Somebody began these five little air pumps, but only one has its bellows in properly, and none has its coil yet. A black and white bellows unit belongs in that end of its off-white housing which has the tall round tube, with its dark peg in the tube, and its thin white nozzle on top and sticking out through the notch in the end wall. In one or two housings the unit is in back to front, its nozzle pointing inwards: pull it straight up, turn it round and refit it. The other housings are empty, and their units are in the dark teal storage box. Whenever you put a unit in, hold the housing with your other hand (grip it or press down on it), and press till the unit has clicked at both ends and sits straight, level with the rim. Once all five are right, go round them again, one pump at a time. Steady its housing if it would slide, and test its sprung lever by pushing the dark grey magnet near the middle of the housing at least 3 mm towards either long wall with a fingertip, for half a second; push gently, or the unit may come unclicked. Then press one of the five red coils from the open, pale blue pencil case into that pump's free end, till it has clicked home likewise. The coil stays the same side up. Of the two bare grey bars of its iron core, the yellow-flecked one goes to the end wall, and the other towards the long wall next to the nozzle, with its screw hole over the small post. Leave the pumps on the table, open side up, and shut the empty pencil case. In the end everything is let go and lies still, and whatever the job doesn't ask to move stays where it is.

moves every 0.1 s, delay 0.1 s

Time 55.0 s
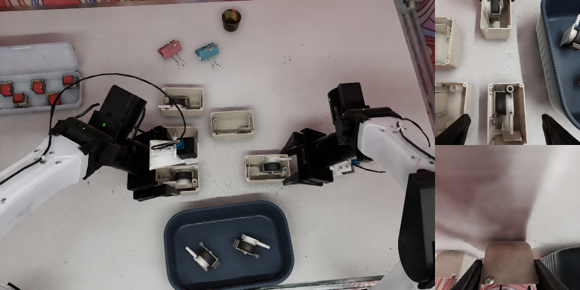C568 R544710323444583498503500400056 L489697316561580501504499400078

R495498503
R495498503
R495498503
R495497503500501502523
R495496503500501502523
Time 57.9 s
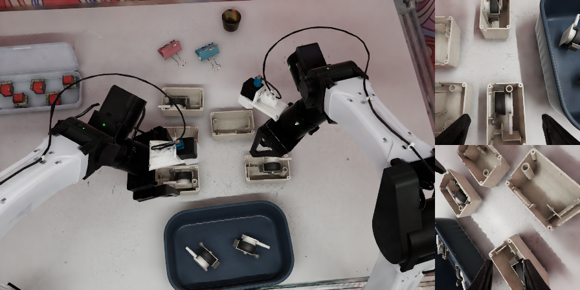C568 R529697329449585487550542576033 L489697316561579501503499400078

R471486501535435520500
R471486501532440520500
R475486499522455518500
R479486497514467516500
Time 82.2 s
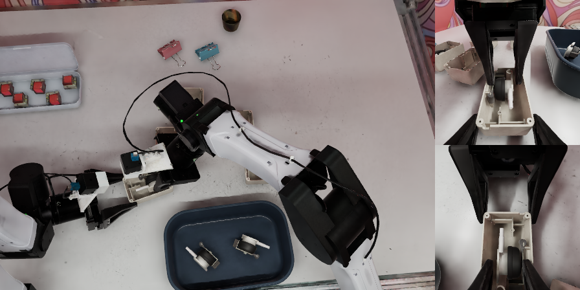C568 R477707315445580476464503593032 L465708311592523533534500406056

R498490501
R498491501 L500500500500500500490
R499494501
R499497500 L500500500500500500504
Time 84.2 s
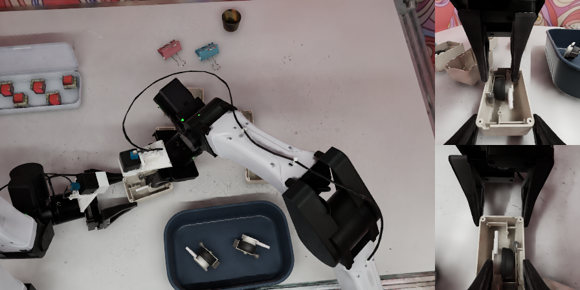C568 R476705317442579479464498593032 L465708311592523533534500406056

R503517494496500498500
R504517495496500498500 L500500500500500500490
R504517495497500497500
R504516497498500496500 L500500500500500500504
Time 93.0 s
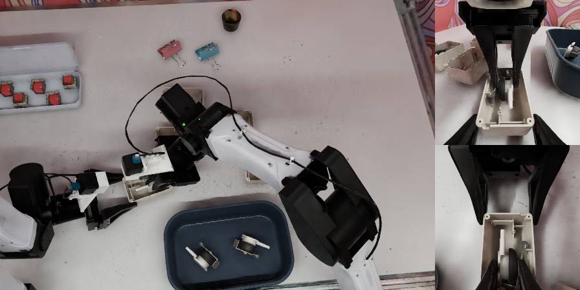C568 R477708315443578477464501593021 L465708311592523533534500406056

L495523497491495505500
R500500500 L495527495488494505490
R501499500 L494531493485493507490
R501497500 L494530494486493507504
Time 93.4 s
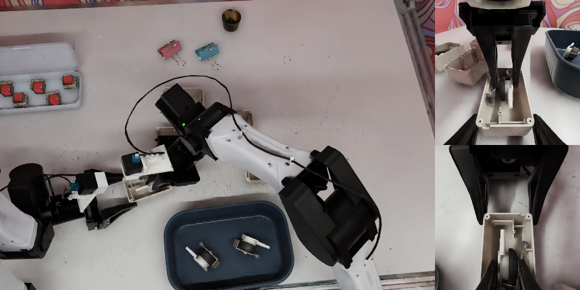C568 R477708315443578477465502593021 L465708311592521533534500406056

R501496500 L494530494486493508500
R501493500 L494530495486493508490
R501491500 L494529495486493508490
R501489500 L494530494486493508504
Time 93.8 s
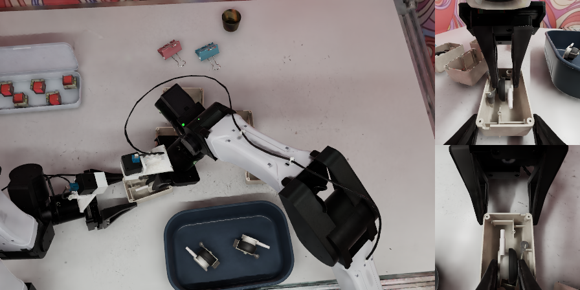C568 R477708315443579477465502594021 L465708311592521533534500406056

R501487501 L494530494486493508500
R501484501 L494530494486493508490
R502481501 L494530495486493508490
R501476501 L494530495486493508504
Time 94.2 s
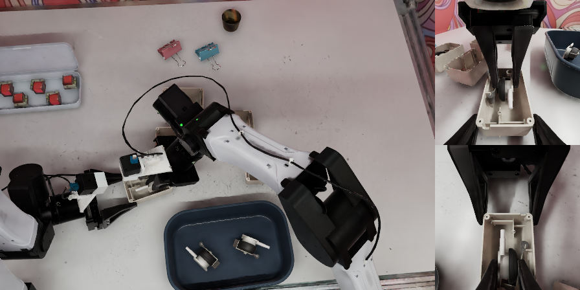C568 R477708315445580478465502594021 L465708311592521533534500406056

R501472500 L494530495486493508500
R500468499500498503500 L494530495486493508490
R500464499500498504500 L494530495486493508490
R500464499500498505500 L493530495486492508504
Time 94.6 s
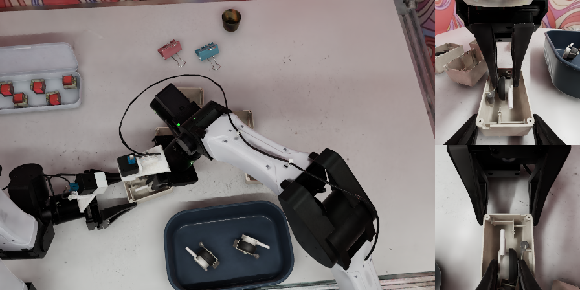C568 R477707315447582478465502594021 L465708311592520533533500406056

R500466499500499505500 L493530495485492508500
R499469500500499506500 L493530495485492508490
R498470501500499506500 L493530495485492508490
R498471501501499507500 L493530495485492508504
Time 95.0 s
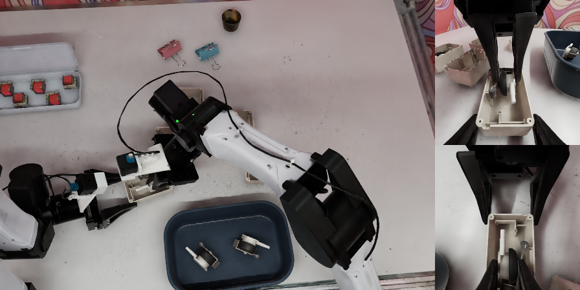C568 R477705314448582477464504593021 L465708311592520532533500406056

R497471502501499507500 L493530495485492508500
R497472502502499508500 L493530495485492508490
R497472502501500508500 L494530495485492508490
R496473502502500508500 L493530495485492508504
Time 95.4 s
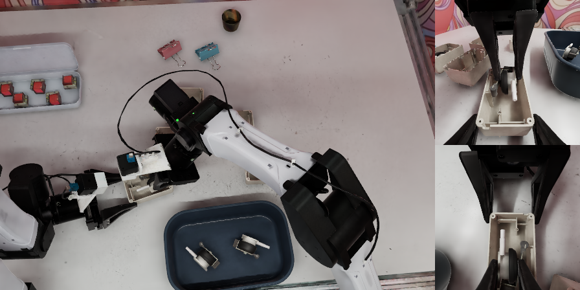C568 R478704314449583476464504593021 L465708311592520532533500406056

R495476501501499507500 L493530495485492508500
R495485499500499505500 L493530495485492508490
R496495499 L493530495485492508490
R498501499 L493530495485492508504
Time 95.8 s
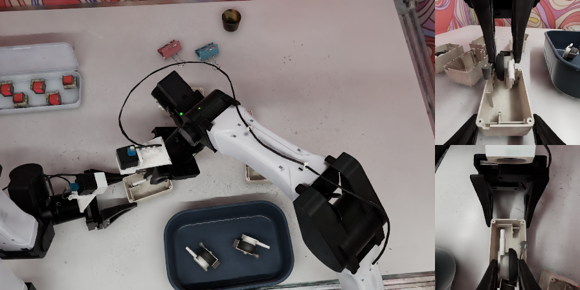C568 R477698315444580477464501593021 L465708311592520532533500406056

R499502500 L493530495485492508500
R500502500 L494530495485492508490
R500503500 L493530495485492508490
R500503501 L493530495485492508504
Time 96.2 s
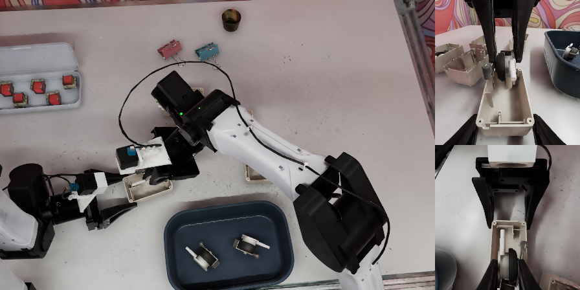C568 R477697314443579477463501593021 L465708311592520532533500406056

R500503501 L493530495485492508500
R500503501 L493530495485492508490
R500503500 L493530495485492508490
R500503500 L494530495485492508504
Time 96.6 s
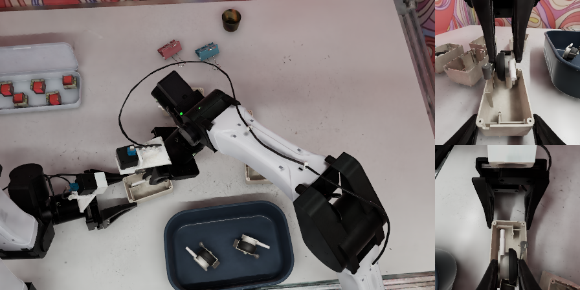C568 R477697314443579477463501593021 L465708311592520532533500406056

R500503500 L493530495485492508500
R500502501 L493530495485492508490
R500502501 L494530495485492508490
R500502500 L493530495485492508504
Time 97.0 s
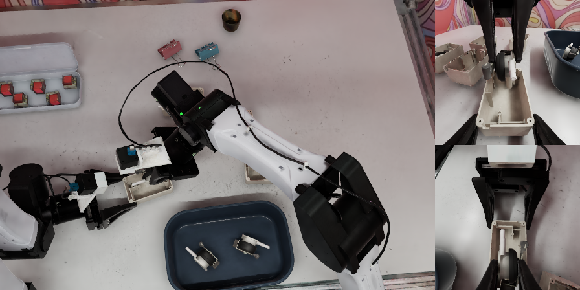C568 R477697314443579477463501593021 L465708311592520532533500406056

R500503500 L493530495485492508500
R501504500 L493530495485492508490
R501504500 L493530495485492508490
R502501500 L495525495487494507504
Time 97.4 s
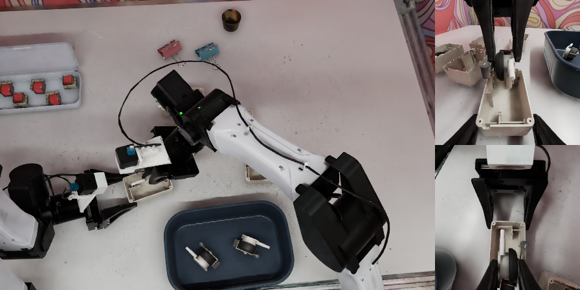C568 R477697315443579477463501593021 L465708311592520532533500406056

R503498500 L496520495489495506500
R503494501 L497512497493497505490
R504490502 L499504499497498503490
R504482503 L499502501498498503504
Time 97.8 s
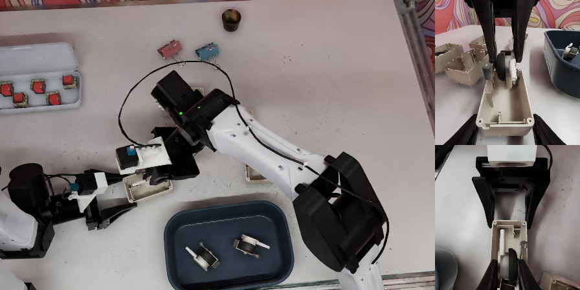C568 R477697314444579476463502593021 L465708310592521532533500406056

R504475502 L500499502499499502500
R504468502501504500500 L500499502499499502523
R504464501502508501500 L499498502500498502523
R508466500503517502500 L500495504502499503515
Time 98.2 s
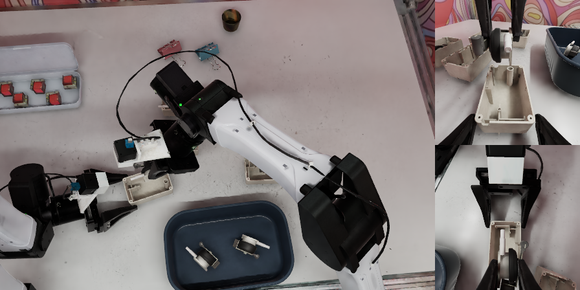C568 R477692316443579477465502593021 L465710310591525533535496406070

R511465501505525503500 L502488507507500504500
R518473498505536503500 L503486510507500507500
R521482500506544504500 L504486511506501510500
R527491496505552504500 L504487513505501514500
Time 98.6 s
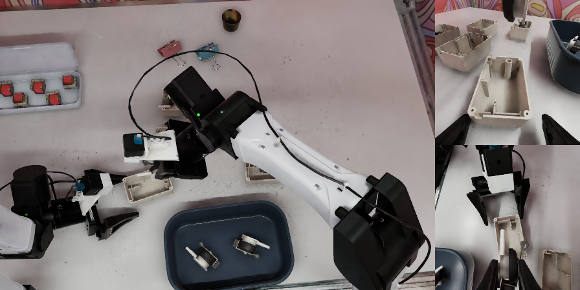C568 R483686313440580491487502599021 L465711309589532533537494407077

R530492496505559505500 L504490514503500517500
R533491496506563505490 L504493512500500521500
R535490496507566506490 L503495510497499523500
R532490497507561507490 L503494511496498527500
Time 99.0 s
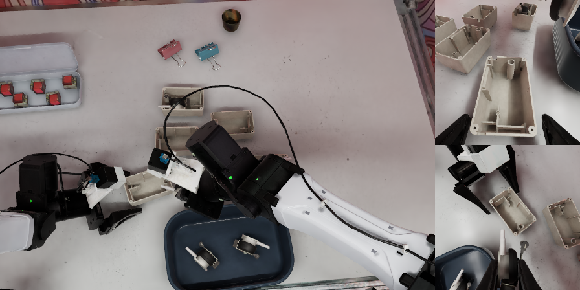C568 R494688304446582520536501593021 L467710310582549531536498407077

R530491497507556508490 L503493512495498530500
R522492501506543507490 L504492512494498535500
R516492501505532506490 L503491513493497537500
R512492505505522505490 L504492511492497540500
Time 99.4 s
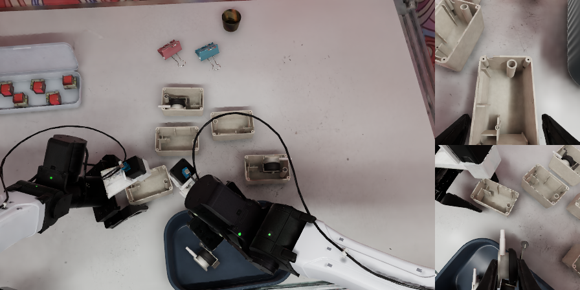C568 R500688298458581542571501570021 L470710312562575522534500406077

R511493506505515504490 L504496509490496541500
R510493507505510503490 L504498506489496539500
R508493507505507502490 L504496505490496535500
R507492506505505502490 L504494503492496526500
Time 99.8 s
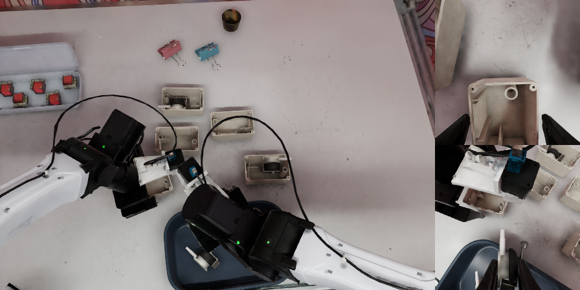C568 R501688298462580546578502562021 L474711313531594511531501405077

R506492506506505502490 L505492501494496517500
R505493506505504502490 L503490502498496508500
R502495505504503501490 L504489504501497502500
R499497504503501501490 L506489508503497498500
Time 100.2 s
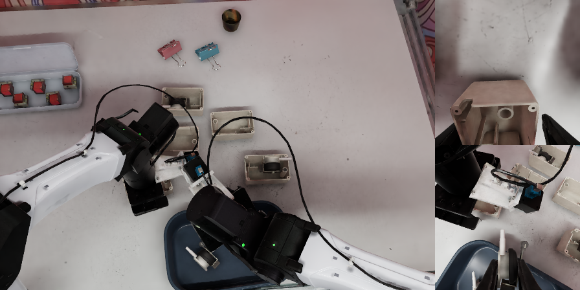C568 R503687299463578550581501559021 L474712312505600499531498405077

R498498502 L510488511505498496500
R498499500 L513488513505498495500
L514488514506498494500
L513490512505498494500
